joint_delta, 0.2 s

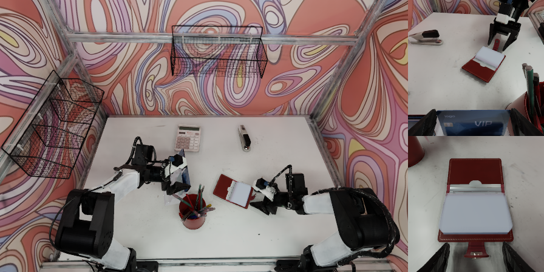R joints 5 91 22 12 -44 -47, 265 -166 23, 33 73 -60, 91 -42 0, 61. L joints -8 89 47 -15 58 54, 304 116 134, 17 -88 -45, -98 -18 -1, 85. Camera -115 59 891, 63 -2 -77, -1 -100 1

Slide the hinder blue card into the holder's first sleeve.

R501500499502500501499 L504505492509501504496
